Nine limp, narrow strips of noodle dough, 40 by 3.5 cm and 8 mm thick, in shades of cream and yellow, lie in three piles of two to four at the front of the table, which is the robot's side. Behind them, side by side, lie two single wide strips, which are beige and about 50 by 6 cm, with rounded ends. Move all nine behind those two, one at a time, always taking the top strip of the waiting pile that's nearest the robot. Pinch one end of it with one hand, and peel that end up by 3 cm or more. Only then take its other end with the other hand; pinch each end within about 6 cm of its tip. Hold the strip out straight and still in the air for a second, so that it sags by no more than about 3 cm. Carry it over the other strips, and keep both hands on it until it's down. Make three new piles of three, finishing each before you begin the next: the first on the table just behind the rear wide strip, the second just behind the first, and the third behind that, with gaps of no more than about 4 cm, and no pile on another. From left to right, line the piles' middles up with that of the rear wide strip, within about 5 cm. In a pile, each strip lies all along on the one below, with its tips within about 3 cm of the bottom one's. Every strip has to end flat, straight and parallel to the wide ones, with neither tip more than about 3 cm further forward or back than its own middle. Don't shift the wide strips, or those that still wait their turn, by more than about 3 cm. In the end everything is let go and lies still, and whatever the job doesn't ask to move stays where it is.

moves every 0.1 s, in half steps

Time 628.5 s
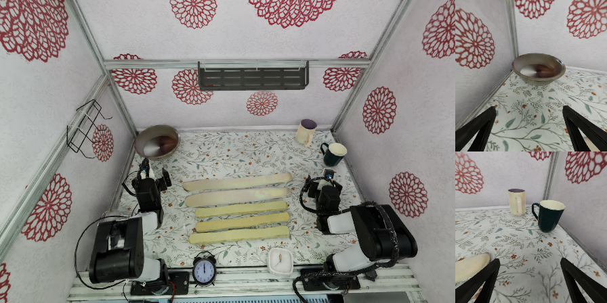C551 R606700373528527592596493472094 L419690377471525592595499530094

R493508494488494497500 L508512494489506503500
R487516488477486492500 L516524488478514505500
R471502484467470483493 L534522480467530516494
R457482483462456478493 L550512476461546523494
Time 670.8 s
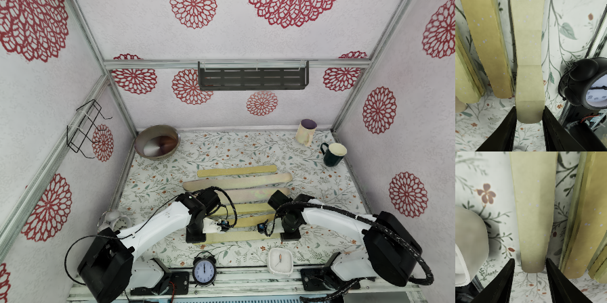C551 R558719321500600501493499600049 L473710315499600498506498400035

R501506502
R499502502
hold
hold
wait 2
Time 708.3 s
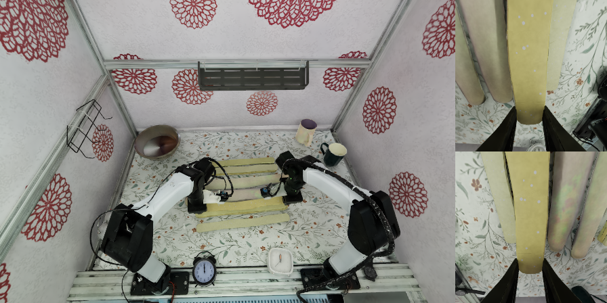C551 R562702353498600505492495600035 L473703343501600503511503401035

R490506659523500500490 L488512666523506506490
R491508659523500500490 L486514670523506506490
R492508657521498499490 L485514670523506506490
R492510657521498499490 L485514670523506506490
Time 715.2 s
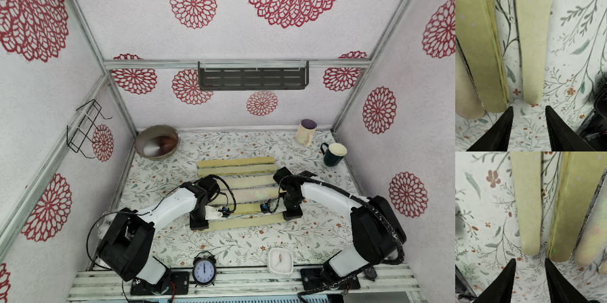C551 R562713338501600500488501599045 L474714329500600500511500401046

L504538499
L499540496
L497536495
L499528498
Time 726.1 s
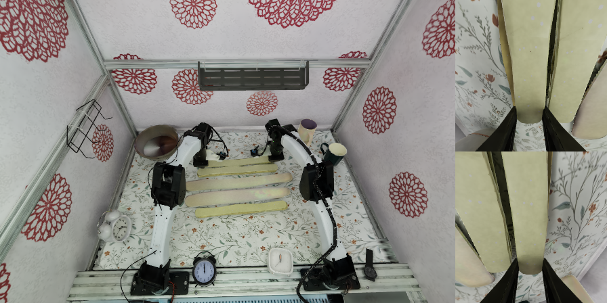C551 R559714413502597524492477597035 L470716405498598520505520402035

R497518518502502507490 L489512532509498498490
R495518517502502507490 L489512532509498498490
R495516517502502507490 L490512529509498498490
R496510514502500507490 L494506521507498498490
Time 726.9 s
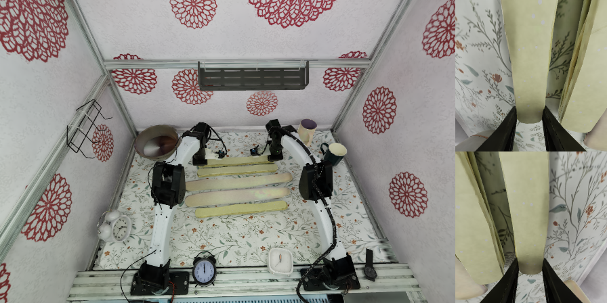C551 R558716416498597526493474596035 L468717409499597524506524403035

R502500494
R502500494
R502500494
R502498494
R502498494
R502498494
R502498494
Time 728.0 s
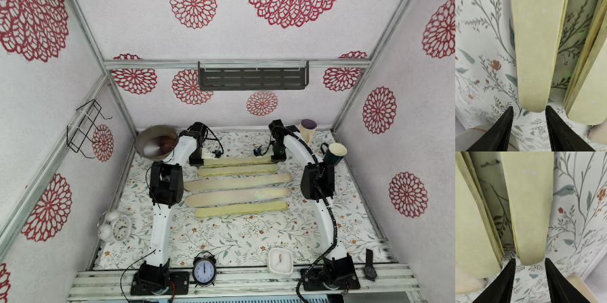C551 R563717416503597524495476597046 L463717410495597524508524403046

R466494497502494507500 L530502495499506496500
R468490502502494507500 L533500494499506496500
R468490502502494507500 L528500495499506496500
R473470501506496508500 L518482494
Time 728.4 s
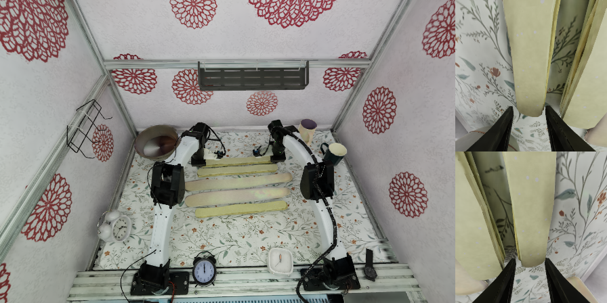C551 R562717415502597524494476597045 L466717409496597524506524403046

R482456499507498506500 L506466493503502497500
R493410494514500504500 L501418490509500498500
R499366489520500503500 L502370486519500499500
R503378435512500503500 L506368431511498497500
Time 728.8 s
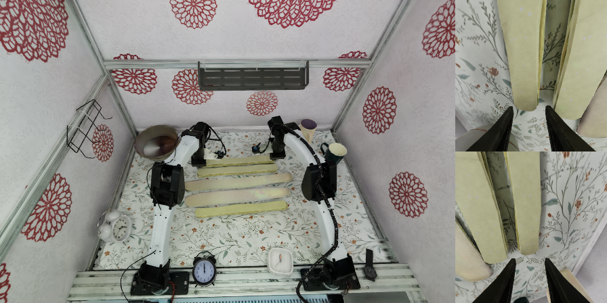C551 R560706414499596529493471595045 L467713406496597523506523403046

R504414383498500501500 L510382383505498497500
R507470339480500497500 L511426340490496497500
R505500338476500498500 L512462329482496497500
R506516336473500499500 L510484327478494496500
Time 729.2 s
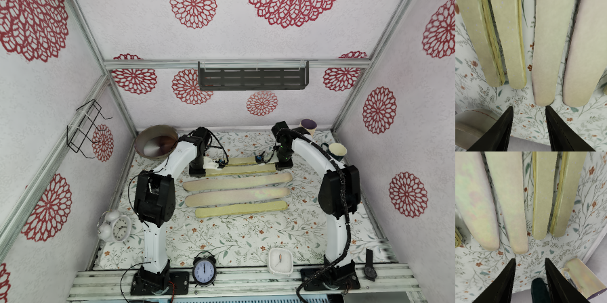C551 R561699388501598519490481598045 L469703380496599516504516401046

R508516335471502499500 L511490325476492496500
R504508342475504502504 L515484332479492492500
R499504347479504503500 L519482342482490491500
R497530377482504504500 L518508376488490489505
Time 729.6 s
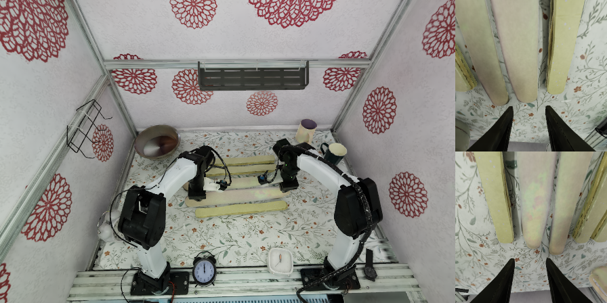C551 R561701362501600507488493599049 L471704353497600503504503400047

R498556406487504503500 L514536407492490490505
R500566446487506501500 L508546446495490495500
R504560470490506499500 L504540476499492496500
R500534494498506501500 L508512502505494495500
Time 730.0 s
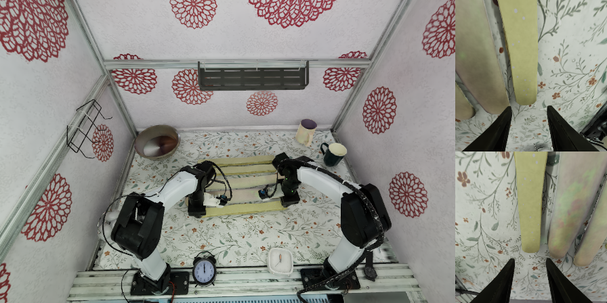C551 R562708351502600501489499599049 L471712341497600495506496400050

R499522498 L506500508506494493500
R498514499 L506494508505496495500
R499512498 L505492505503496495500
R502510494 L503492503503496497500
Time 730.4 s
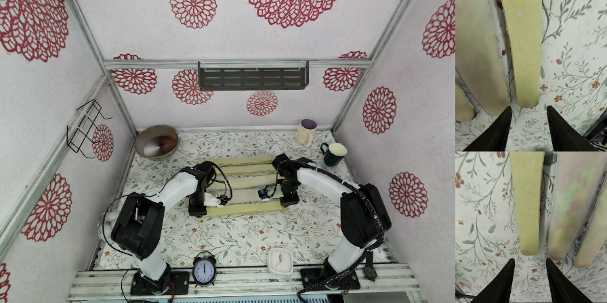C551 R561709352501600502490498599049 L472713342498600497507497400050

R502512494494502500500 L501492502
R502510494494502500500 L501492502
R502510494 L501492502
R503510495 L499494502
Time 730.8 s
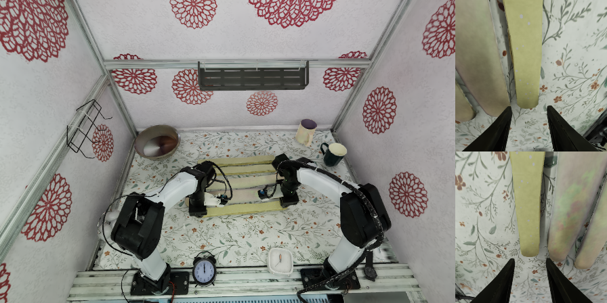C551 R561710352500600501490499600049 L472713342499600497508497400050

R505508495 L499494502
R505506497 L499496502
hold
hold
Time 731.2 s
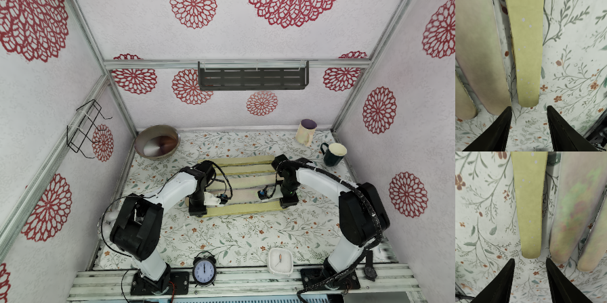C551 R561711351500600500490500600049 L472712342499600498508498400050

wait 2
L500512506502498501500
L501522513502498499500
L499530510
L500536508
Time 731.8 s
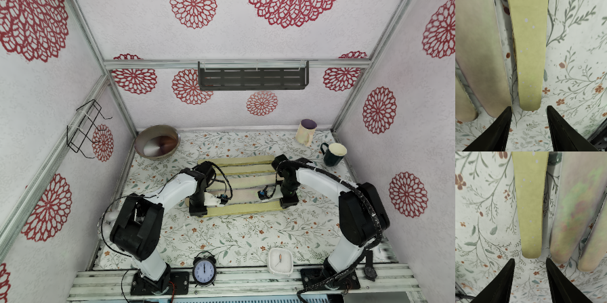C551 R561711351501600499490501600049 L472714343500600500508500400050

L497536503
L498532501497498503500
L496526501
L496522501495498503500
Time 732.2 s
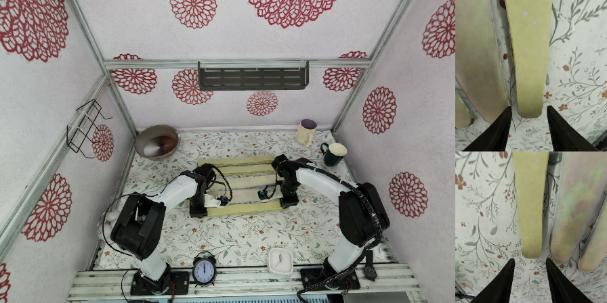C551 R561711351501600499490501600049 L472716343500600500509500400050

L496520499495498503500
L496518499495500503500
L494516498495500503500
L494514498495500503500
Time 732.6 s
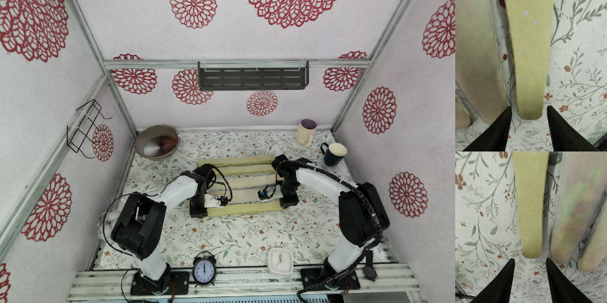C551 R561711351501600499490501600049 L472717343500600500509500400050

L494514498495500503500
L494514498495500503500
L496512499
L498508499
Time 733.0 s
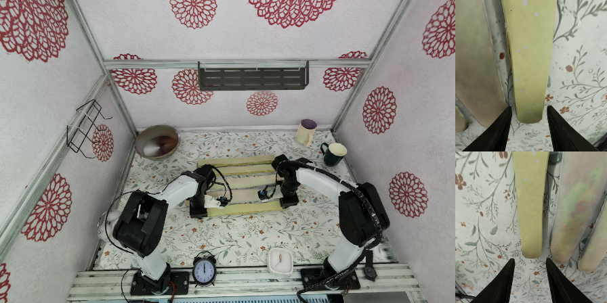C551 R561711351501600499490501600049 L472719342499600498509498400050

hold
hold
hold
L500500500500500500477
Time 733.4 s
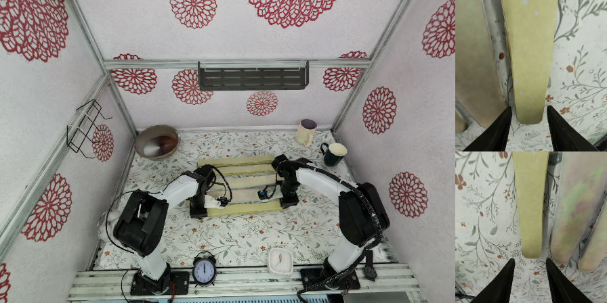C551 R561711351501600499490501600049 L472719342499600498509498400050

L498500499499500502477
L498500499499500502488
L498500499500500500493
L498500499500500500493
L500500500500500500493
L498488493498500501490
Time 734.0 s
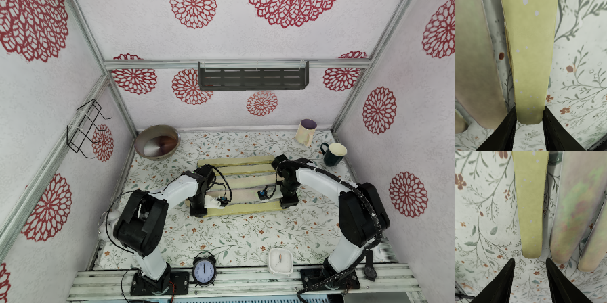C551 R561711351501600499490501600049 L472719342499600498509498400035

L495478486493500504490
R497510505502500501500 L501456488493500504490
R495522511504498501500 L509436490
R496530509 L520432503502500501490
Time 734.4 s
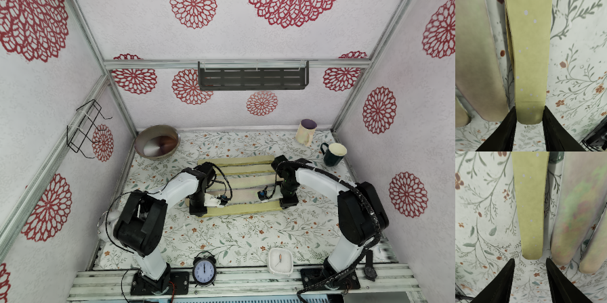C551 R561713351501600499490501600049 L472714342498600496509496401035

R497532510 L527438509505498497490
R496524507 L521454506505498497490
R496518509504498501500 L515466504
R496512507 L508476500
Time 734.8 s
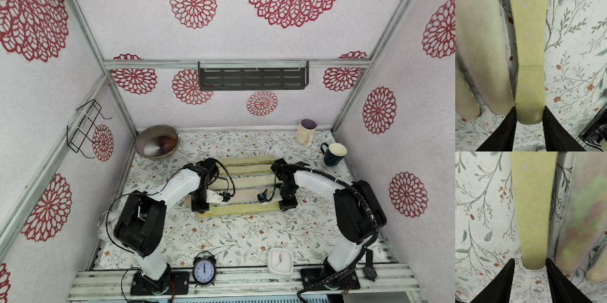C551 R562716350501600498490502600049 L474710343498600496509497400035

R498510508 L507480498
R498506506 L509480498
R498504506 L508480500
R496502507 L508480500
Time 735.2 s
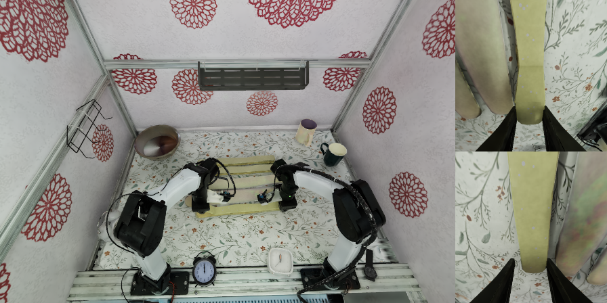C551 R562718351501600498490502600049 L474710343498600496510496401035

R497500505 L504484501
R497500505 L502488501
R498500506 L502494501
R498500506
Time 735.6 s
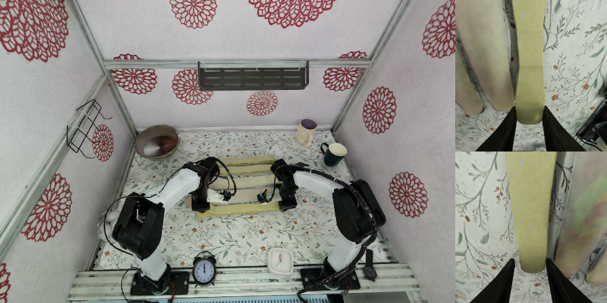C551 R561718351501600499490501600049 L475708343499600498510498401035

hold
hold
hold
hold
hold
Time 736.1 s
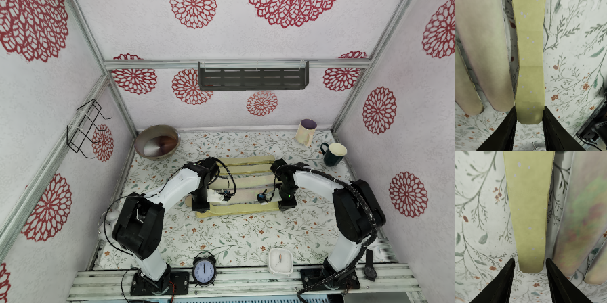C551 R561718351500600500490500599049 L475708343499600497510498401035

R502500501499500498478
R502500499499500498478
R502500501501500498489
R502500501501500498492
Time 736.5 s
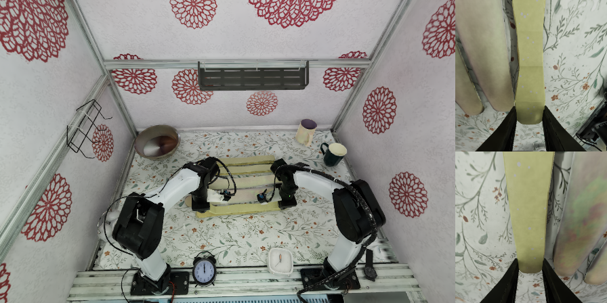C551 R561718351500600500490500599035 L475708343499600497510498401035

R502500501501500498492
R502500501500500500492
R506482491495502497490 L494496500
R513466483491502496490 L486494496
R513438483493502496490 L478486496
R511414488495502497490 L468480496
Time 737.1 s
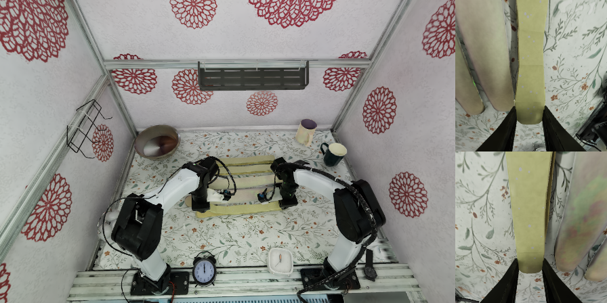C551 R562714350502600496490504599035 L475706343501600498510498401035

R506414500502504501490 L466484495
R504420507507504504490 L466488495498504506490
R506446502507504504490 L473494493496504507490
R509464498 L477496494496504507490
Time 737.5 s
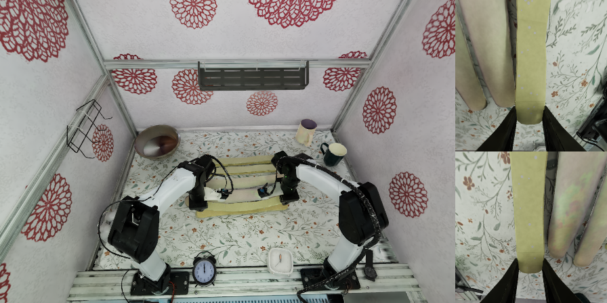C551 R561707352502600498490502599035 L474705343502600499510499400035

R509472498 L479498494498502508490
R508472500 L479498494498502506490
R508474500 L479500494498502506490
R508474500 L479500494498502508490
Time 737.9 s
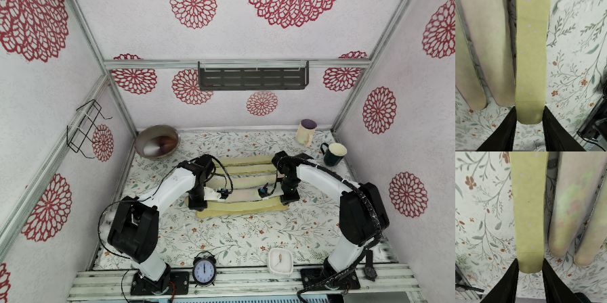C551 R561706351501600498490502599035 L473704343502600499509499400035

R506476502 L481500495498502508490
R504484501 L485502494497502505490
R501494502 L487502495
L488502497
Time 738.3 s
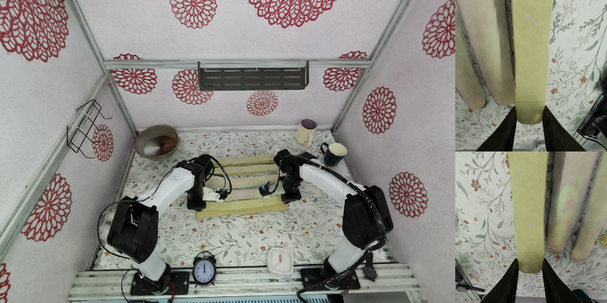C551 R561703351500600499490501600035 L472704343502600498508498400035

L492502498
R504500501 L492502498
L494502498
L494502498
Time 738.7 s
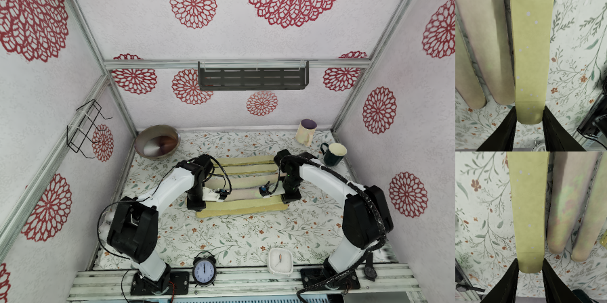C551 R561703351500600499491501600035 L472704343501600498508498400035

L494502498
L494502498
L495502497
L497502497
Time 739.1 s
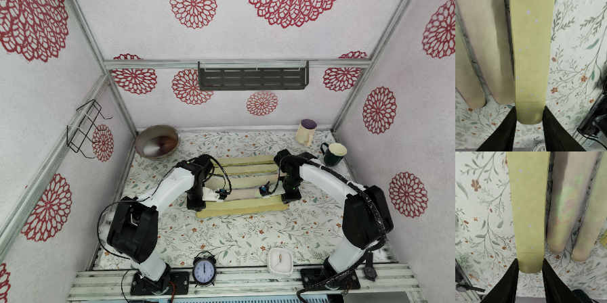C551 R561703351500600499491501600035 L472704343501600498508498400035

L497502497
L497502497
L497502497
L497502497
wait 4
R499500518504500499490 L499500518506498502490
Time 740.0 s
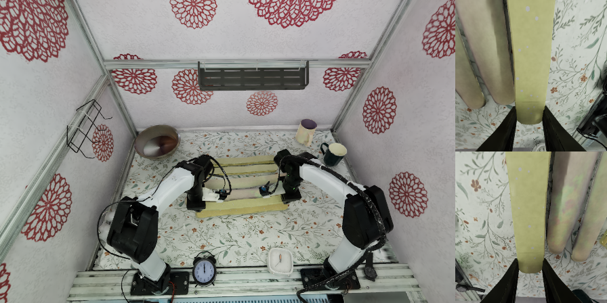C551 R561703351499600500491500600035 L471704342501600498508498400035

R499500537508500500490 L499500537510498501490
R495502573516500500490 L499500576518500501490
R495508604523500500490 L499498614525500500490
R495518637527500499490 L498502650531500502490
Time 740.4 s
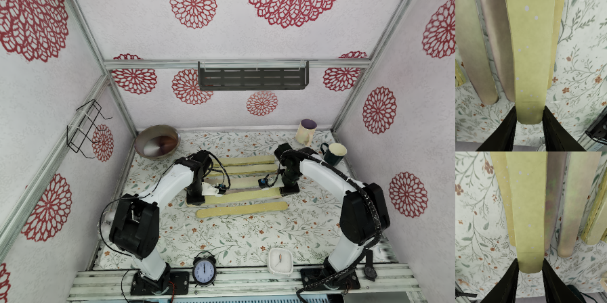C551 R560701359497600506493494600035 L471703349500600504509504400035

R496520658532498498490 L499504671535502501490
R497518669536498497490 L498504681539504502490
R496514673538498496490 L496502687541506502490
R498514673538498496490 L496500689543506503490
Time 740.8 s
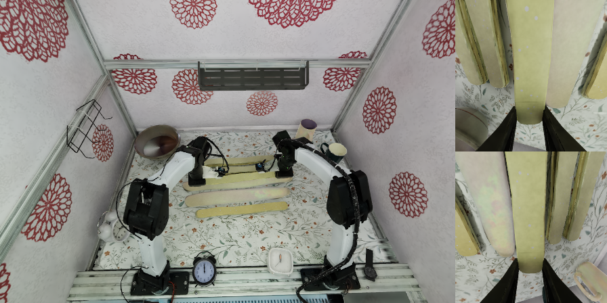C551 R559702385496597523494477597035 L469704376498598520509520402035

R498514675538498496490 L495502691543506501490
R498516673538498498490 L494500691543504501490
R501518672536498497490 L495500693543504501490
R500518667536500497490 L495500687541504502490
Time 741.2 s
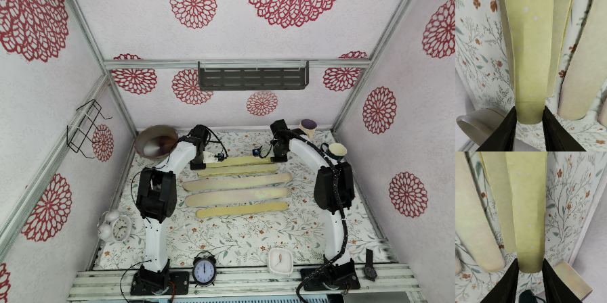C551 R558702409495592538494461592035 L468705401496593535507536407035

R501518663534500496490 L492502680541504502490
R502538633526500496490 L494520649531502500490
R503556606518500496490 L495538621523502500490
R506572564507500496490 L497552582513502497490
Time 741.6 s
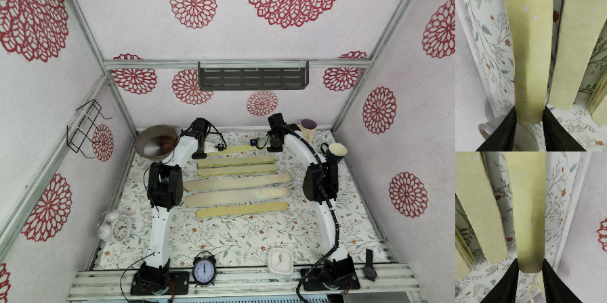C551 R557706427496588548495452587035 L467709419495589545505545411035

R506574541503500497490 L500558556507502496490
R507564527501498496490 L500548539505502495490
R506552526503500497490 L500536539508500494490
R505546528 L500528539508500494490
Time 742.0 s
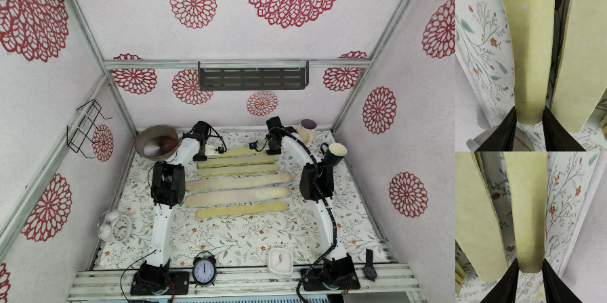C551 R557713428497589545494455589035 L467716420494591542504542409035

R505540528504500499490 L500526539508500494490
R505536528 L500524539510500492490
R506534526 L499522535508500492490
R507532522 L500518533508500492490
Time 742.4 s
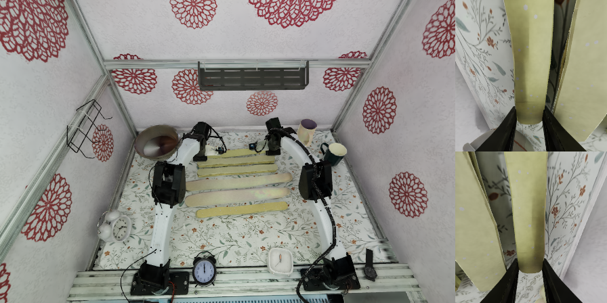C551 R557715429497589545494455589035 L467717421494591542504542409035

R507530522 L500518533508500492490
R507530522 L502518533508500492490
R507530522 L500518533508500492490
R507526520 L500518533508500492490
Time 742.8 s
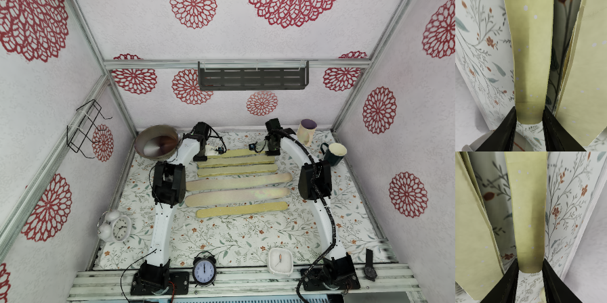C551 R557717430497589545494455589035 L467719422495591542504542410035

R507516514 L501514529508500494490
R506504510 L501504521507500496490
R504496507 L501498513
L501498504
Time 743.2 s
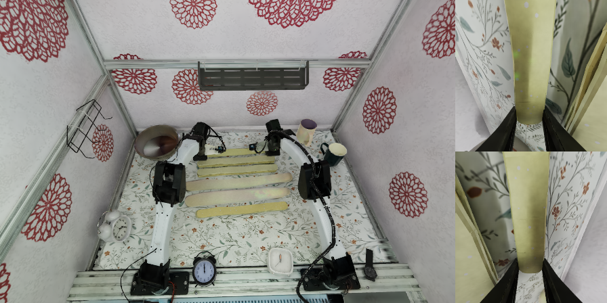C551 R558719432496588547494453588035 L467720425497589545505545411035

hold
R501502496
R501502496
R501502496
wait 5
R501500496499500498514 L499502498500500500514
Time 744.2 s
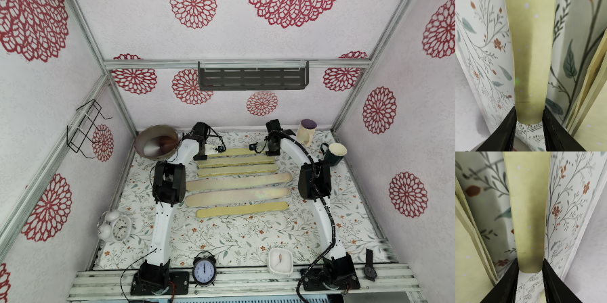C551 R558719432497588547494453588036 L467720425497589545505546411036

R501500498498500499508 L499502498500500500508
hold
R475500493498494506500 L515504491
R452498494499490510500 L534502490497508497500
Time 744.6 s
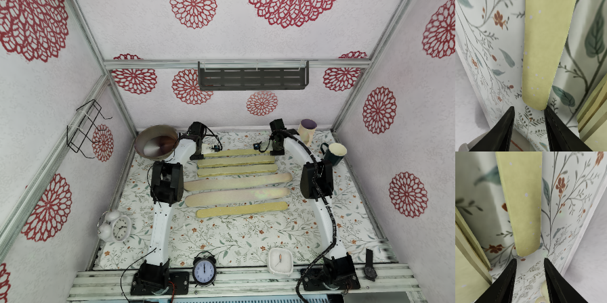C551 R565719432504588547496453588043 L461720426493588546508547412042

R454498494499490510500 L536502491497508495500
R458498495500490508500 L532502490497508495500
R468482496502492509500 L529488491499506496500
R482466499505496505500 L525472490499506496500
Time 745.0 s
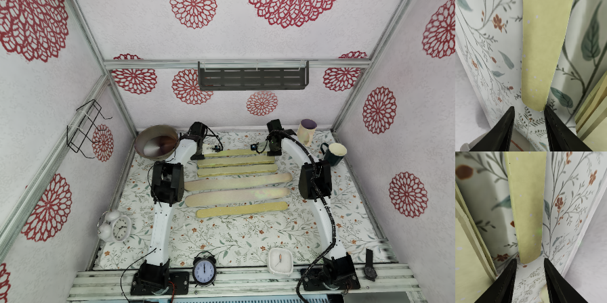C551 R560719431500588547494453588043 L462720426493588546507547412042

R494424498511498505500 L522430487505506497500
R501382496518500503500 L516390486511504497500
R503368449508500502500 L513376443505502495500
R504364406500498500500 L512368408502500494500
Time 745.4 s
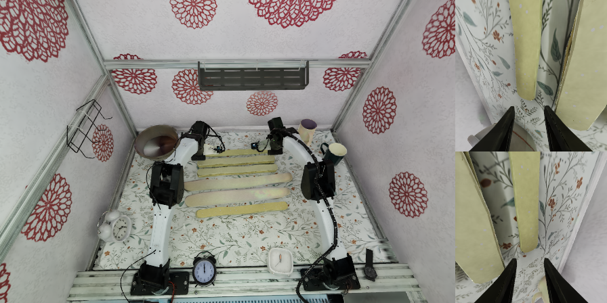C551 R560711427499588547493453588043 L465713419493590543504543410042

R505400363486498498500 L512398369489498493500
R506438342476498498500 L516430353481496493500
R509474333469500498500 L516464345473494493500
R512490329463502499500 L515480341469494492500
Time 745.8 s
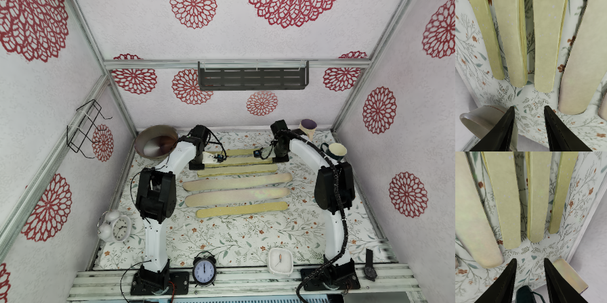C551 R560703403500594534490466593042 L467705393493595530503531405042

R512490327463502499505 L513482340469492492505
R509480331465504499505 L513476340470492490505
R510478329467504500500 L516472343471490490505
R510478329467504500500 L518472344472490489500
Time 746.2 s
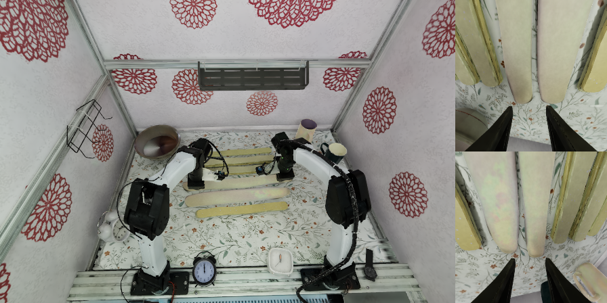C551 R561703377501599516489484598047 L468705367494599513505513401048

R507490339469502500500 L522484353476490490500
R504498350473502501500 L524494362478490488500
R502530391481504503500 L522524407487490488500
R500554430489504503500 L520548447493490488500
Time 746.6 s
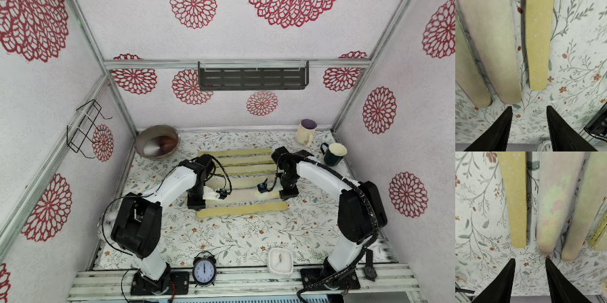C551 R561704357502600504487496599047 L470706346495600500505501400048

R504554462493506502500 L511550480498490491500
R504544478496506501500 L509538496500492492500
R500520492 L513516512504494491500
R502510494 L514504516506496493500
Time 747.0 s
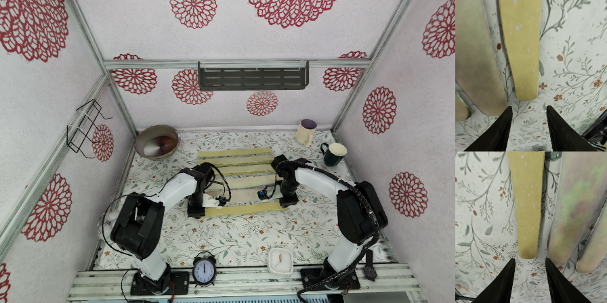C551 R561712353502600501489500599047 L470714341496600496508497400048

R502504494 L512498516504496493500
R503504490 L510498511503496495500
R505504489 L510498509502496494500
R505504489 L508498508501496496500
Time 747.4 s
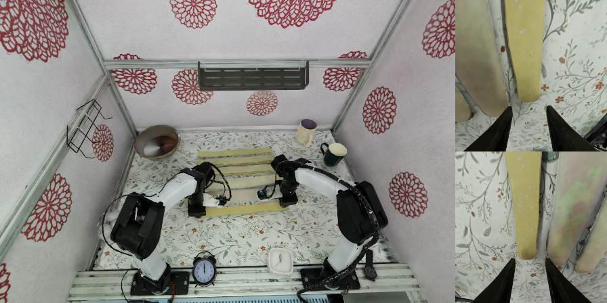C551 R561712353501600501489499599047 L471714342498600497509497400048

R505504489 L506498508
R504502493 L506498508
R502500494 L504494509
L504494509
